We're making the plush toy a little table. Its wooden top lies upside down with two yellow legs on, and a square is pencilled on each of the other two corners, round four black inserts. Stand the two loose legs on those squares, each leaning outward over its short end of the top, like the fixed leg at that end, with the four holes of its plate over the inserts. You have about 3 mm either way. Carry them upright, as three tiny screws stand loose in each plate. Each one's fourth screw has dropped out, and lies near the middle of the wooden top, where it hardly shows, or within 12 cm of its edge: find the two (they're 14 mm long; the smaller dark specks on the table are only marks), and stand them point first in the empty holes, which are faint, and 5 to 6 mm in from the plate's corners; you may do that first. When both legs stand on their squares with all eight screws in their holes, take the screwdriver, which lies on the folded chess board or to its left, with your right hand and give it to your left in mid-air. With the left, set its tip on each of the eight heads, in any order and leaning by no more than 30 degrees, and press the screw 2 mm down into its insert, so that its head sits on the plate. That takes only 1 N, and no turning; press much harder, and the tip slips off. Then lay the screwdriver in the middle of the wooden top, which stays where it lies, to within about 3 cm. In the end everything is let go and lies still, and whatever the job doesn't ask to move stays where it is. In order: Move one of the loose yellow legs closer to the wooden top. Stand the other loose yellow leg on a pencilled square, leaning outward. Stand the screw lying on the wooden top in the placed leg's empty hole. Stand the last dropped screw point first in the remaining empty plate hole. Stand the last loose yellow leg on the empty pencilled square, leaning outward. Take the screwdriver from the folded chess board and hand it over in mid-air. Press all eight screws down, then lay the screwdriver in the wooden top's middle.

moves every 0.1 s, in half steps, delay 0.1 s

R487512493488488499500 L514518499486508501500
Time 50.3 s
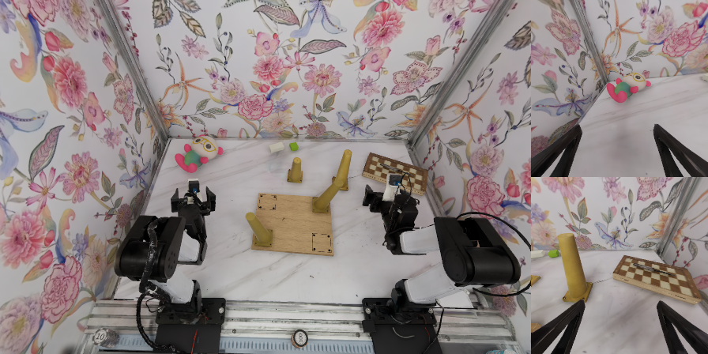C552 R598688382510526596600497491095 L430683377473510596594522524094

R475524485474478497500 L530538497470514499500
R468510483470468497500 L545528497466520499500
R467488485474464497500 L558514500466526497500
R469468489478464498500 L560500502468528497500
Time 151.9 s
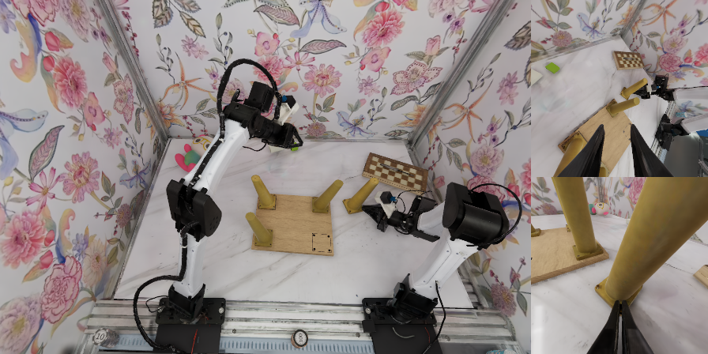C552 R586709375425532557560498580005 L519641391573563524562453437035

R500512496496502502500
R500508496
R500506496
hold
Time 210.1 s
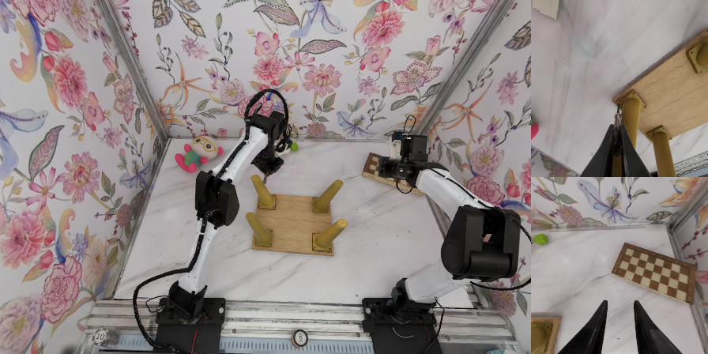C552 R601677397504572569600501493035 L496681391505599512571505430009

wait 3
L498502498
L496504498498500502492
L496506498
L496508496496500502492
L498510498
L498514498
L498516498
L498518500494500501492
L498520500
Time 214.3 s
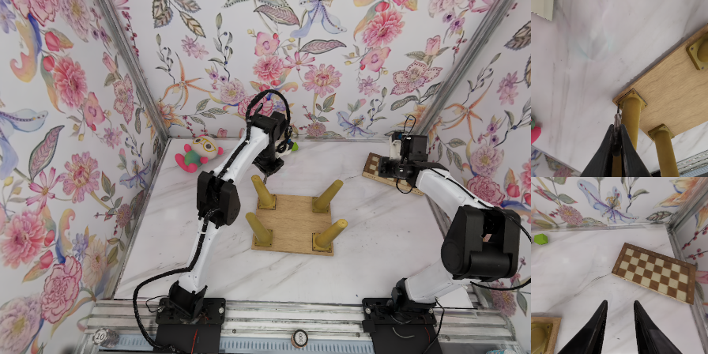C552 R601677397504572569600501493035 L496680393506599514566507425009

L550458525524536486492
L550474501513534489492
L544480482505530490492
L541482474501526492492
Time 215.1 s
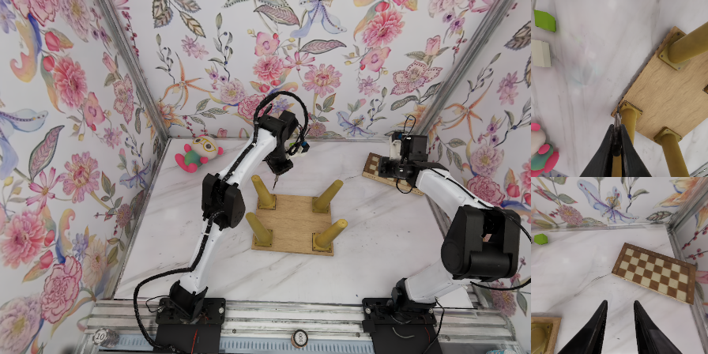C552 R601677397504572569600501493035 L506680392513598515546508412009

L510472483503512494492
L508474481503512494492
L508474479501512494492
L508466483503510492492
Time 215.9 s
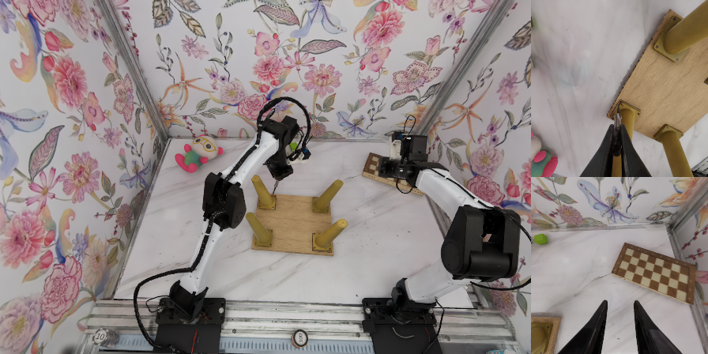C552 R601677397504572569600501493035 L506684389511599511540505409009

L507454491507504489492
L507454491507504491492
L507460493505502490492
L504478496503502494492
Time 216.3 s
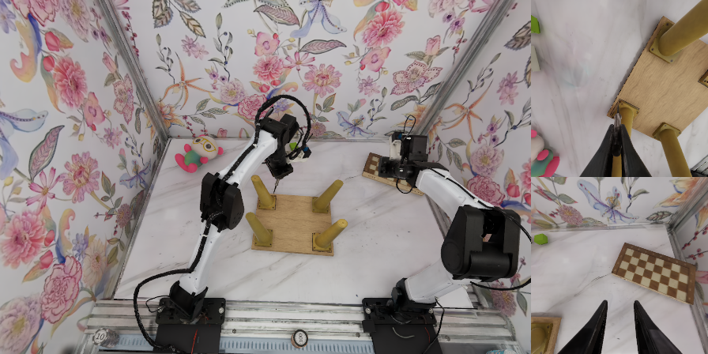C552 R601677397504572569600501493035 L507680388515598513539506408009

L502496500
L500504502
L498504504
L498504504
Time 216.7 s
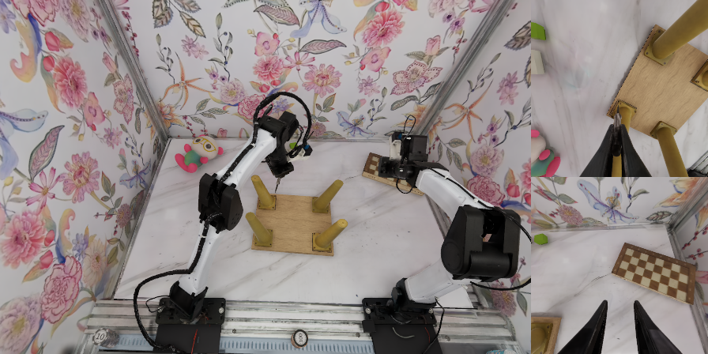C552 R601677397504572569600501493035 L507678387517598513539506408009

L500504504
L500504504
L500504504
L500506504
L500510502
L500510500
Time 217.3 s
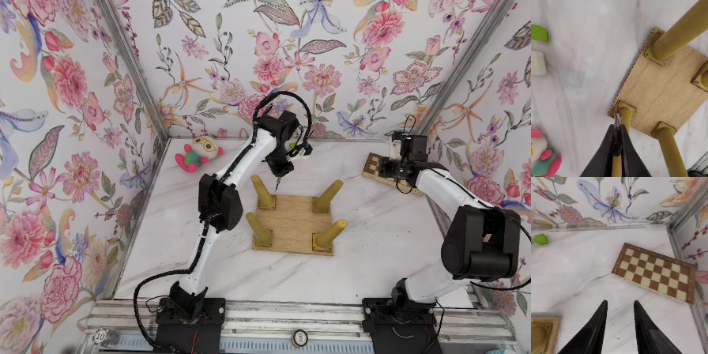C552 R601677397504572569600501493035 L508677388517598514539506408009

L500510500
L498510502
L498510502
L498508502
L500504500
hold
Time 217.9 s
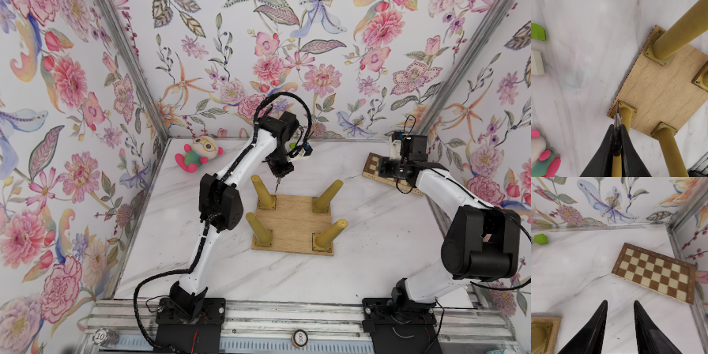C552 R601677397504572569600501493035 L508678388517598513539506408009

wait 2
L498502498
L499506494500500502492
L499508492498500504492
L499508492
L498504496
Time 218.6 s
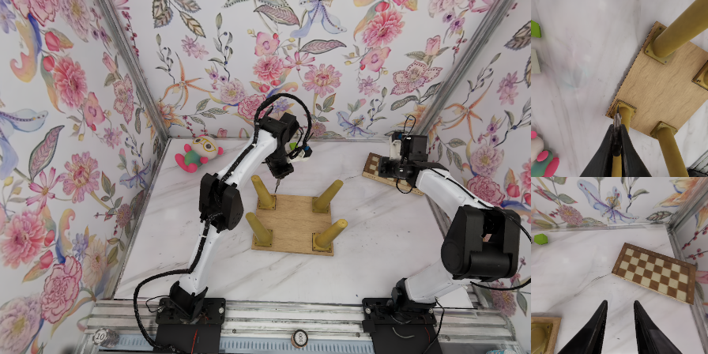C552 R601677397504572569600501493035 L507679387516598512538505408009

L498504496
L498502498
L500500500500500500492
L500500500
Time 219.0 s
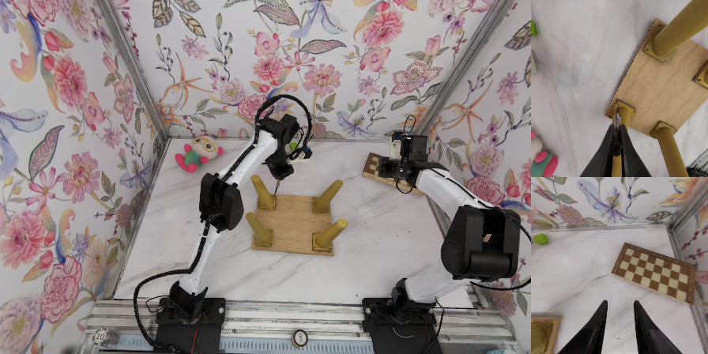C552 R601677397504572569600501493035 L507680387515598511538504408009

L500500500
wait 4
L500486500504500498492
L498472498506500497492
L498464498508500497492
L498456498509500495492
L498454496511500495492
L500450496511502493492
L507446493511510491492
L515448488509518489492
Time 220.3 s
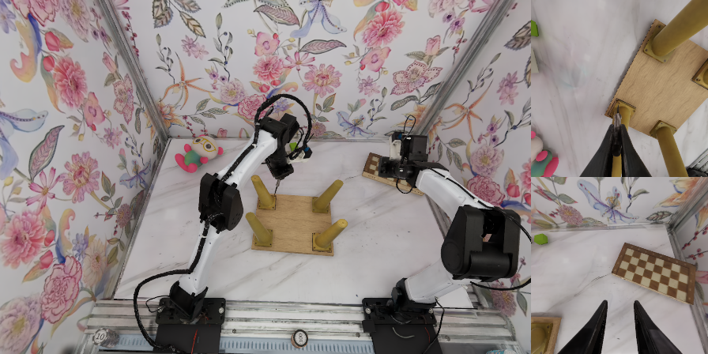C552 R601677397504572569600501493035 L507679387516598512537505407009

L523450474507532487492
L532448463506542484492
L527446449503550486492
L520452438501554490492
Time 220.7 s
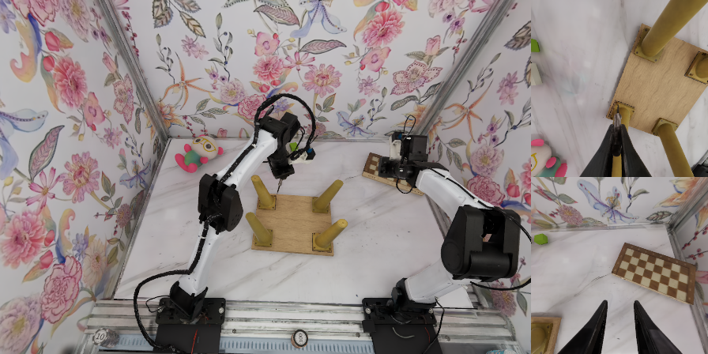C552 R601677397504572569600501493035 L510677385520597510525505403009

L503462428498554496492
L492472425496554500492
L480476426496554502492
L473476429496554504492
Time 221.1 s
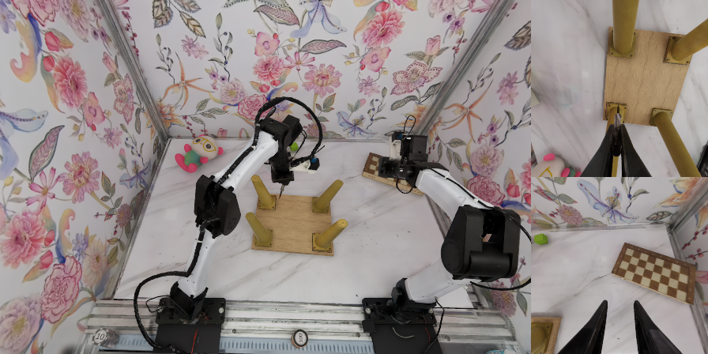C552 R601677397504572569600501493035 L510675375520598502497503400009

L466480436498554504492
L462482440500554504492
L459486450503554506492
L458486461507554507492
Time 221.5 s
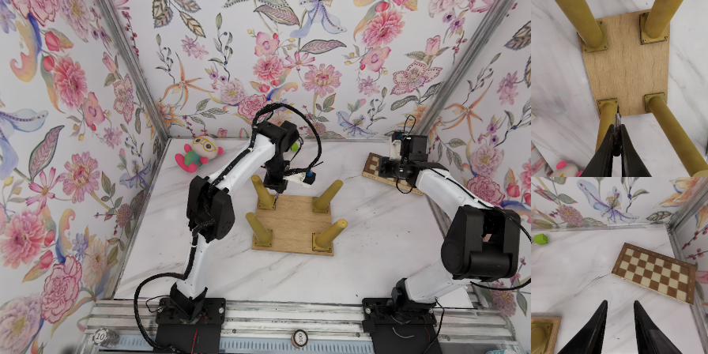C552 R601677397504572569600501493035 L505676369517599496475501403009

L468484477508540503492
L467488489510538503492
L468488497512536503492
L468490499514532503492
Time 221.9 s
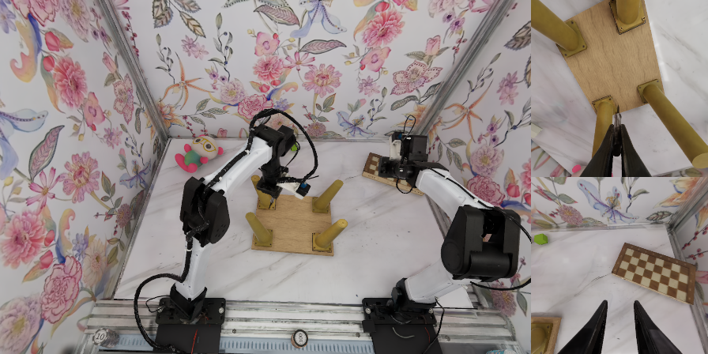C552 R601677397504572569600501493035 L501677365512599494452501412009

L470486503514528501492
L471484507514524501492
L473484509514524501492
L475486507512518501492
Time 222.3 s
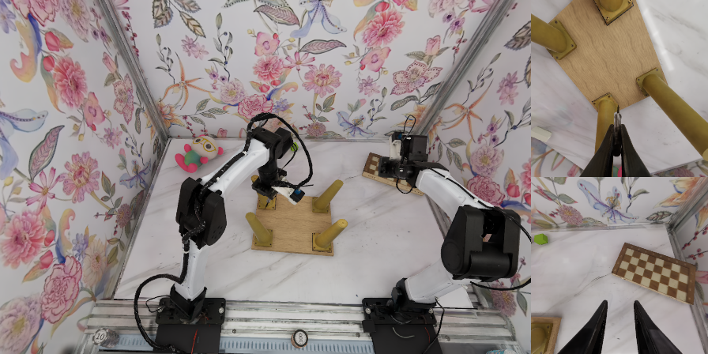C552 R601677397504572569600501493035 L498678366510599497442503419009

L477486506510516501492
L477486506508514499492
L479484504508510499492
L482482500506504499492
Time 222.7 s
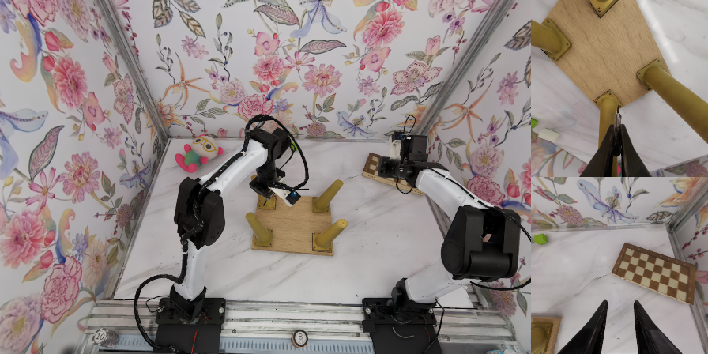C552 R601677397504572569600501493035 L496679367509600499435505424009

L486480499
L490478497
L488480497
L488480497
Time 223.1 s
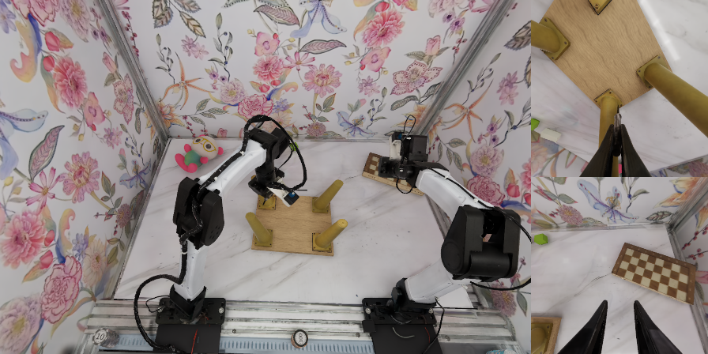C552 R601677397504572569600501493035 L496679368509600499434505425009

L490482497
L492488497
L496498496
L496504496
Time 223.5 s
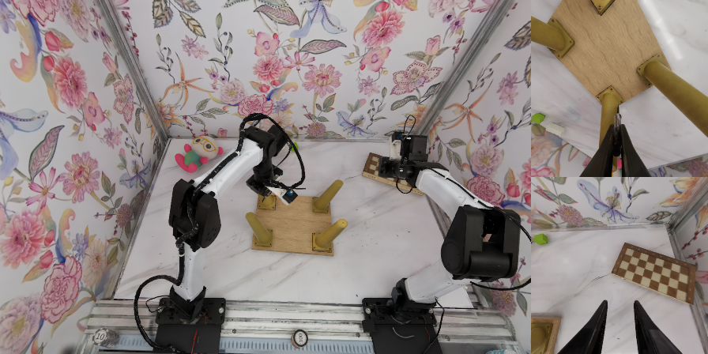C552 R601677397504572569600501493035 L495676368510599502434508425009

L498504496
L498504498
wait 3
L504506502
L506510505
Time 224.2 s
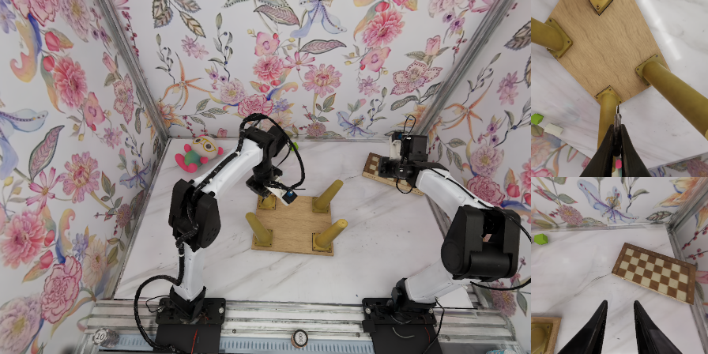C552 R601677397504572569600501493035 L494676367509600501434507425009

L508516505
L510520505
L510522505
L511522507
L511518509
L511516509
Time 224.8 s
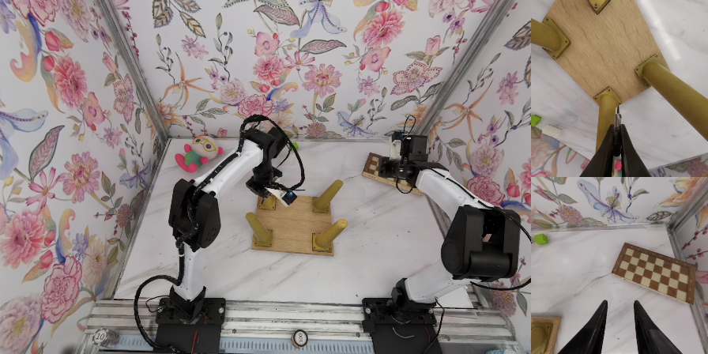C552 R601677397504572569600501493035 L494677367509600501434507425009

L511516509
L513516511
L513516511
L513514513
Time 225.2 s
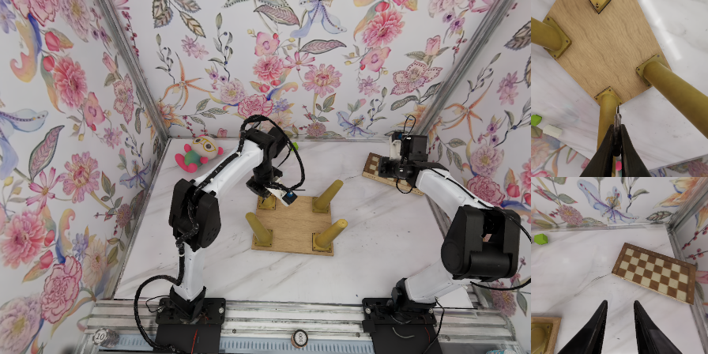C552 R601677397504572569600501493036 L495678368509600501434507425009

L511510511
L511506511
L511502511
L511502511
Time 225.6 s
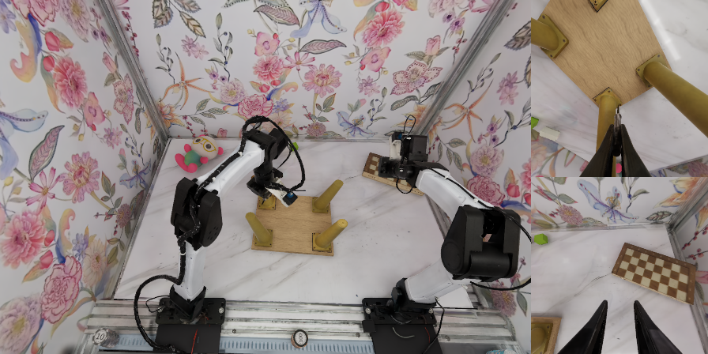C552 R601677397504572569600501493036 L495679368509600500434506425009

L511502511
L511502511
L511502509
L508500505
L504500502
